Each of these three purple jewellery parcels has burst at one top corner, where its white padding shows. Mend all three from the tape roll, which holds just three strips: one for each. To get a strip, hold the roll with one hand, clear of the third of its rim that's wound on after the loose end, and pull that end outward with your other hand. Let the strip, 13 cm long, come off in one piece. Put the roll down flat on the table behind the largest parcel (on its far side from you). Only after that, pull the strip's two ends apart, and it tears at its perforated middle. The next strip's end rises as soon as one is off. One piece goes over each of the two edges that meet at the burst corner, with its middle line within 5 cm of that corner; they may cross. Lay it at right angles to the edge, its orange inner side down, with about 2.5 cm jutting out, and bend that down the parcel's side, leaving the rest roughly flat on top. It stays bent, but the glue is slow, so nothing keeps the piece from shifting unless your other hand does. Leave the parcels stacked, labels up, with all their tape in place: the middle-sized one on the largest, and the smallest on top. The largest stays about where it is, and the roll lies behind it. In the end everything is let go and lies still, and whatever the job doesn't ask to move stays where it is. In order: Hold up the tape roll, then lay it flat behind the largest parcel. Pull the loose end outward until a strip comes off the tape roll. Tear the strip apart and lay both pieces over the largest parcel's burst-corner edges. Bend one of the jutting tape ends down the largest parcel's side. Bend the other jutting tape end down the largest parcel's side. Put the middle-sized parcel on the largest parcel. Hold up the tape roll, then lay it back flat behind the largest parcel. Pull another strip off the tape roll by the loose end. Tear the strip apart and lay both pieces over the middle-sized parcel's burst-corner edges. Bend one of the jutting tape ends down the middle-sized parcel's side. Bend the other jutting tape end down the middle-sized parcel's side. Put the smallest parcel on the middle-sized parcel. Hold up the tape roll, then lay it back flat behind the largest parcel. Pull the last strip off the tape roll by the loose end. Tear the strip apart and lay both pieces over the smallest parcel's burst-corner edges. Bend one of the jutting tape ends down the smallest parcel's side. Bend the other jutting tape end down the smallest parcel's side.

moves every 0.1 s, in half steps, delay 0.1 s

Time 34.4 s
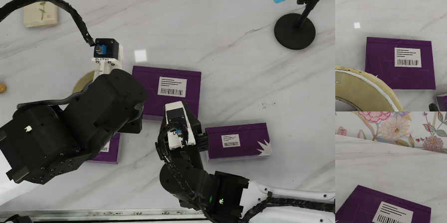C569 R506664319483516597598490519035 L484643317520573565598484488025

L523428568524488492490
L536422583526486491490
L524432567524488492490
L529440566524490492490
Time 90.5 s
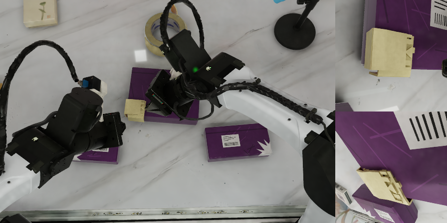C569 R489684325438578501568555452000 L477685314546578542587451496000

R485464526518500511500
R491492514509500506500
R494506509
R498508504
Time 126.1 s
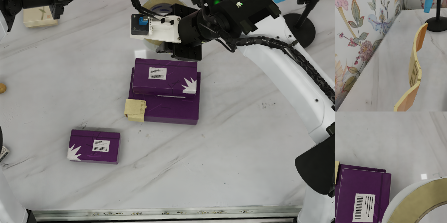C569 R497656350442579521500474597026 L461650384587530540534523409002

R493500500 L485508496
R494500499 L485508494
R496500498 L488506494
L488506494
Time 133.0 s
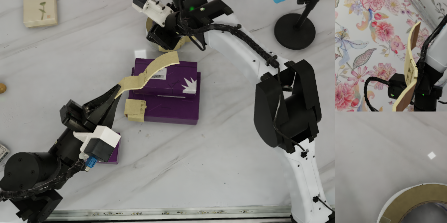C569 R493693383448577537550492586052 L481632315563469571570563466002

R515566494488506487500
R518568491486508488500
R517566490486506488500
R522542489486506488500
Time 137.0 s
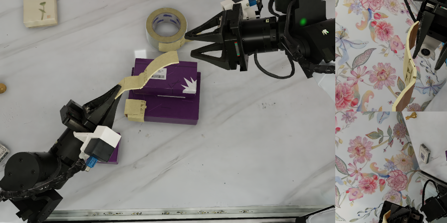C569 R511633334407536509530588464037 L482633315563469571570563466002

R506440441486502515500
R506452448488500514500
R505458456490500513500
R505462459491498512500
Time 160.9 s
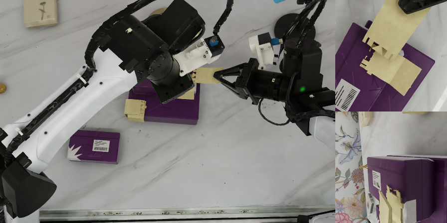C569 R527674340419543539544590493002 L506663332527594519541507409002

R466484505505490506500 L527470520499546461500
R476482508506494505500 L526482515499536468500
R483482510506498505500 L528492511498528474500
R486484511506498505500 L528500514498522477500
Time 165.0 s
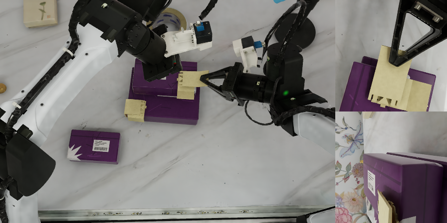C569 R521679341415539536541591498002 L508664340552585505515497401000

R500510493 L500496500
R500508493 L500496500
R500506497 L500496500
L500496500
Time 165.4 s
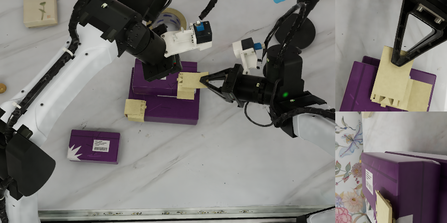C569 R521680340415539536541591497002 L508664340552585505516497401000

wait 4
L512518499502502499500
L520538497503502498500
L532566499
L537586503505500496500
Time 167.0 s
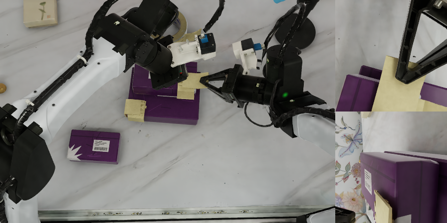C569 R521680340416539536541591497002 L512674341553584508516499401000

L506552495492502506500
R499498498500498500515 L506548495492502506500
R499498498500500500515 L506548495492502506500
R499498498500500500511 L506544495492502506500
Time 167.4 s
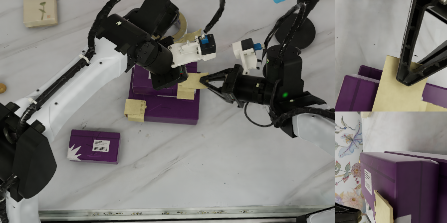C569 R521680340415539536541591497010 L512677341553585507516498401000

L505530494495500504500
L504512495
L504512495
R516498501 L501512494
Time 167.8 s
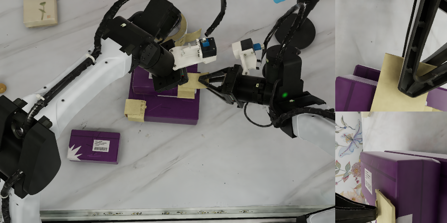C569 R521680340415539536541591497015 L512680341552585506516497401000

R530498500 L501512494
R533506498 L500512493
R534514495 L500512493
R520522490 L500512493
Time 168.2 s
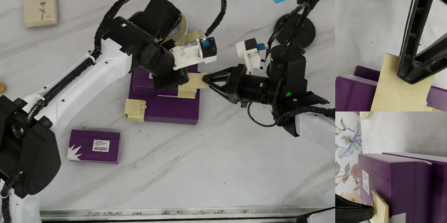C569 R524681340416540537541591496015 L513680341552585506516497401000

R507530490 L500512493
R496532495 L500512493
R489536498 L500512493
R480530500 L500512493
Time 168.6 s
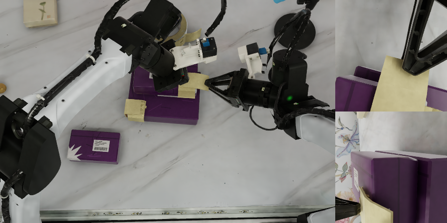C569 R525685340416539536541591497015 L513680341552585506516497401000

R471522501 L500512493
R475512503 L500512493
R484508505 L500512493
R492506503 L500512493
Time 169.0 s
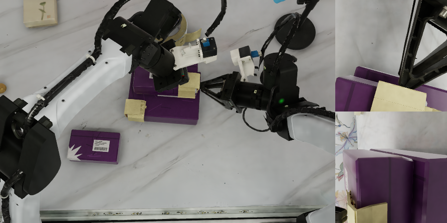C569 R521688339415539535541591497015 L513680341552585506516497401000

R492506503 L500512493
R492506503 L498512491
R492506503 L498512491
R507506502 L498512491
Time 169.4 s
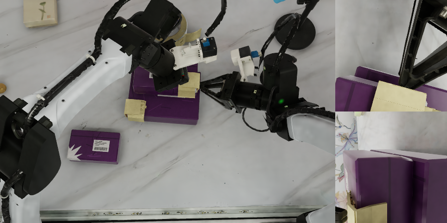C569 R521688339415539536541591497015 L513680342552585506517497401000

R522506503 L498512491
R539500496500506497500 L498512491
R553494488500510497500 L498512491
R545466469500518500495 L498512491
R528436457502524503495 L498512491
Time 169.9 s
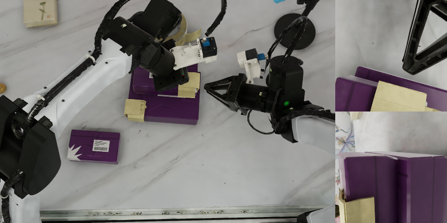C569 R527688338417540539541591494013 L513680342552585507517497401000

R513438468504522505500 L498512491
R496440471498524507500 L498512491
R483450473492526509500 L498512491
R479456468487526510500 L498512491
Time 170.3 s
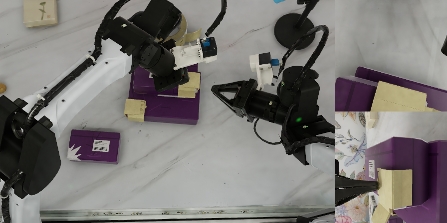C569 R527677332419536547538592495011 L513680342552585507516498401000

R471460481486528508490 L498512491
R469476498482528506490 L498512491
R468490507480526503500 L498512491
R484488515487524502500 L498512491
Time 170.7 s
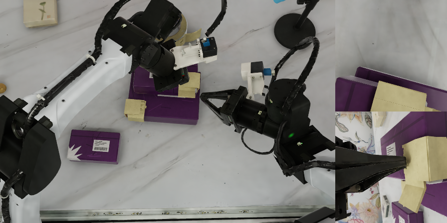C569 R519672326421536550534593487000 L513680342552585507516498401000

R488488524490522500500 L498512491
R489496526492520499500 L498512491
R485498524492516499500 L498512491
R488498521494514499500 L498512491
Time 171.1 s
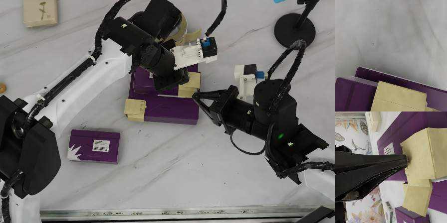C569 R515672327425539553533592479000 L513680342552585507516498401000

R490494520496512498500 L498512491
R490492520497510500500 L497512490
R487492520497510500500 L497512490
R489494518497510500500 L497512490
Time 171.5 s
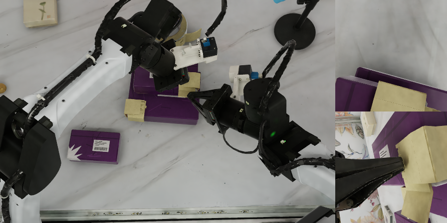C569 R513674328427542554534591475000 L513680342552585507516498401000

R495492516500508500500 L497512490
R499488516502508499500 L496512491
R502486516503506500500 L496512491
R501486514 L497512490
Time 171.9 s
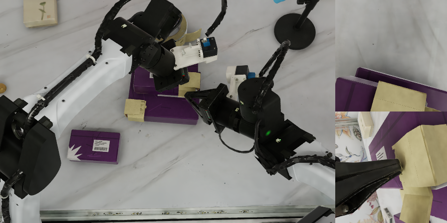C569 R512675329428543555534590473000 L513680342552585507516498401000

R501486512 L496512491
R501486512 L496512491
R500488510 L496512491
R500492507 L496512491495502504500
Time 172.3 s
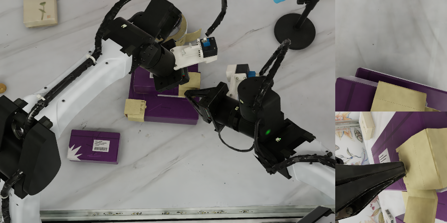C569 R512674330429543556533590473000 L513680342553585507516498401000

R502498503 L496512491495502504500
L496512491
L496512491495502504500
L496512491
R506514508 L496512491
R512528516499502498500 L496510491
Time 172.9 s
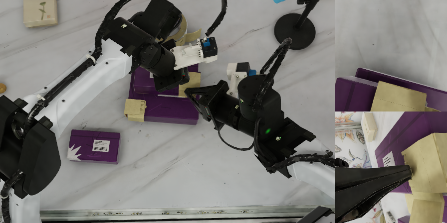C569 R512673330429542556533591473000 L513680342553585507516498401000

R508536504 L496510491
R506532491 L496510491
R500530480 L497510492
R500532483506498501500 L497510492
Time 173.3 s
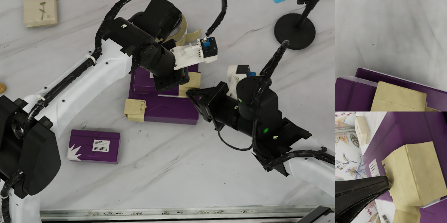C569 R513678331431545556534589471000 L513680342553585507516498401000

R501534492 L498510494
R503540500 L498508494
R503536510 L498508494
R503532518 L498508494
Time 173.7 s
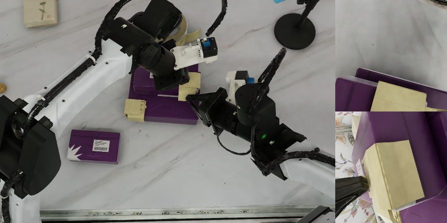C569 R513683331431544557534590471000 L513680342553585507516498401000

R505524516 L498508494
R506518518 L498508494
R506508511 L498508494
R503500508507498502500 L498508494
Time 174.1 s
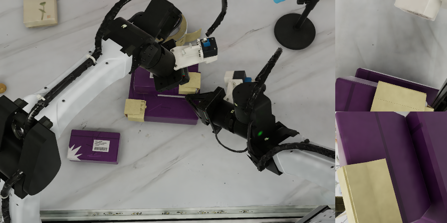C569 R513688333430545556534589471000 L513680342553585507516498401000

R505496506506500501500 L498508494
R505496506506500501500 L498508494
R502496493 L498504494
R500496480506498501500 L498500494498500501500
R511478462 L498492497500500500500
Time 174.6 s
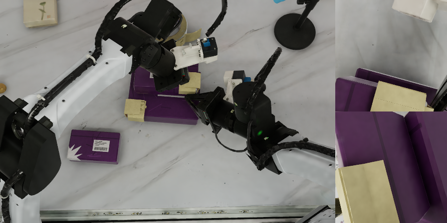C569 R513688333430545556534590471000 L513680342553585507516498401000

R522458446 L499484498503500498500
R533436443 L498472501505500496500
R539436449500500500500 L498460501508500494500
R531478462494500495500 L498460501508498494500
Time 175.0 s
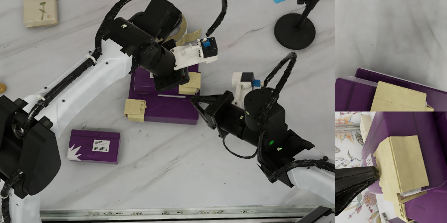C569 R516677328429538559531592477000 L513680342553585507516498401000

R521514472487500492500 L497444500511498492500
R514532482486498491500 L497428500514498489500
R509528486490498493500 L494412499516498488500
R507518490494498495500 L494402502518498487500
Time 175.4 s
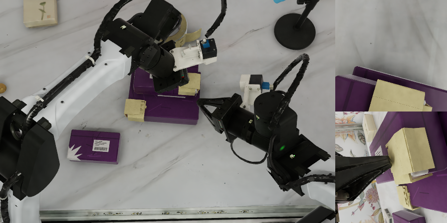C569 R519675325430541558532591474000 L512680340552585505516496401000

R503512490 L497394510521498485500
R504508492 L502394516524498482500
R502506493 L501394522521498485500
R501502494 L499394526518498487500
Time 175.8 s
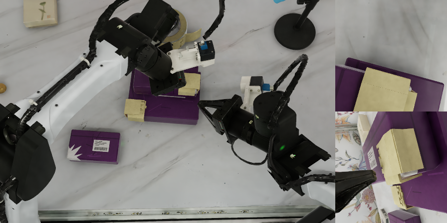C569 R519676324431543558533590473000 L511677338551586504516495401000

R499500496 L496394528516498488500
L496408525513498490500
L492430523508498494500
L491442524506498495500
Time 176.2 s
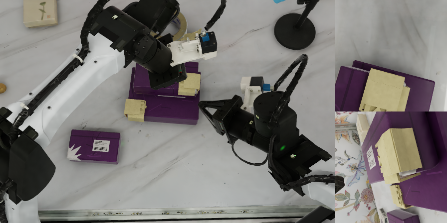C569 R519676324430543557534590473000 L511669338551586504515496401000

L489448526505496496500
L491448524508496494500
L495446526511496492500
L496448525514498489500
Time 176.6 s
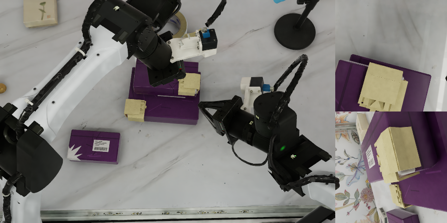C569 R519677324430543557534590473000 L510669337548588500515492402000

L500448530516498488500
L501448532518496487500
L502448533518496487500
L504452529516496488500
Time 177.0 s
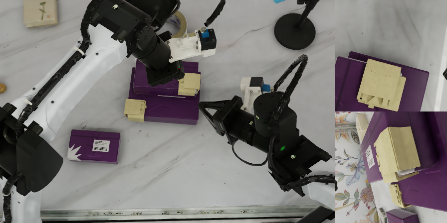C569 R519677324430543557534590473000 L509668338548588500516492402000

L505458521514498489500
L506470511510500490500
L502480503505500494500
L500482497
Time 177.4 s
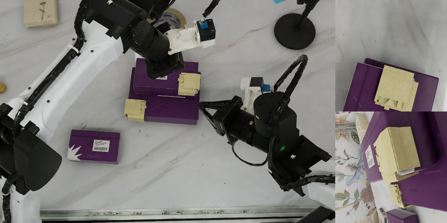C569 R519677324430543557534590473000 L509664341551586505517496401000

L499486496
L501492494
L501500494
L500506497
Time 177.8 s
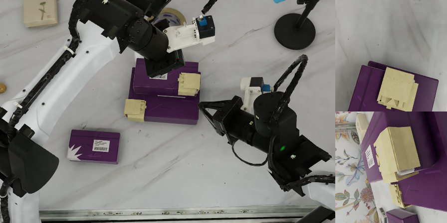C569 R519677324430543557534590473000 L509662341553585507517498401000

L500506497
L499506498
L499506498
L499506498
L499506498
L499506498
L499506498
hold
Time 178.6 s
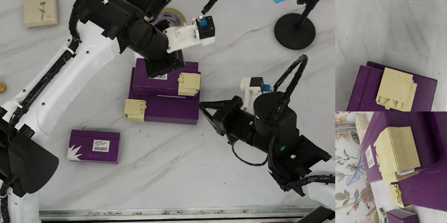C569 R519677324430543557534590473000 L509662341553585506516497401000

hold
hold
hold
R500498493 L480506490501508502514
R496498485500498500500 L461514477501514502511
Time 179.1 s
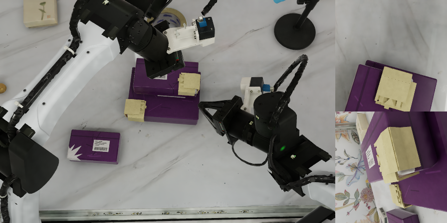C569 R519677324430543557534590473000 L509663341552585506516497401002

R498498487 L438518466501520502529
R497502490 L430508462506524498520
R500506493 L430502462508526494511
R501508494 L454498472508522494500
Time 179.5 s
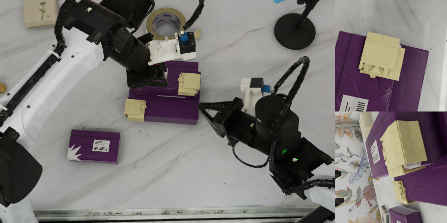C569 R519675322429541557533591475000 L498667335550587500510494401031

R501508494 L456504471508522494520
R501510494 L451510467506520495520
R501510494 L435518456503518498511
R502508496 L450508470505514496500
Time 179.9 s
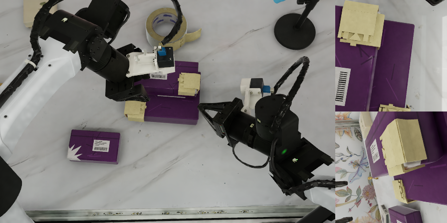C569 R519675322429542557533591475000 L489670330551586497502495400051

R502506499 L453506470505514496520
L449514465505514496520
L433522457503512498511
L449514468503510498500
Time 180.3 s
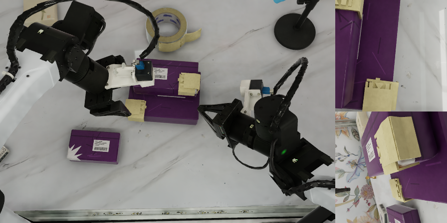C569 R519676321429543556534590473000 L479672324551586495499495400070

L453512470505510496518
L451518464503510498518
L437530452500510497510
L451520464502508499500
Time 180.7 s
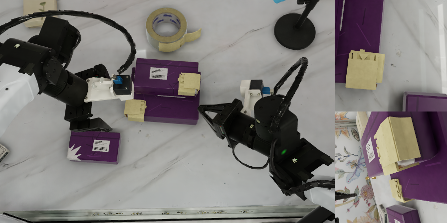C569 R519676322430543556534590473000 L469676319552585496497497400088

L457518465503510498507
L459520465503510498507
L456524461500508497500
L459520465500508497500
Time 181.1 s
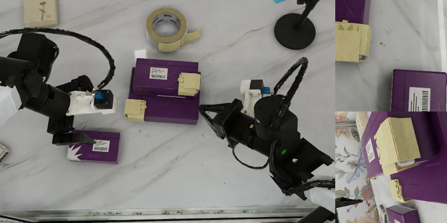C569 R519676322430543556534590473000 L461679314552585497496499400094

L470514470500508497500
L478512474500508497500
L484512475498508497500
L488510477498508497500
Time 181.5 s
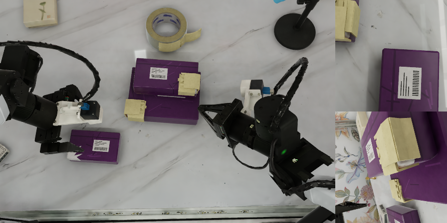C569 R519676322430543556534590473000 L455682311552585498495500400094

L489508478498506497500
L489506478498506497500
L489506478498504497500
L490506480496504498500
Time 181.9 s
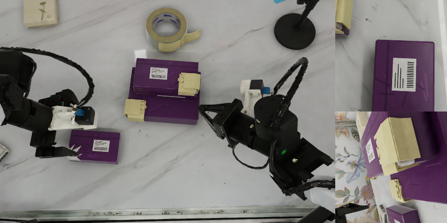C569 R519676322430543556534590473000 L453683310552585498494501400094

L496504481495504496500
L499502486495504496500
L501500484495504496500
L504500485493504498500
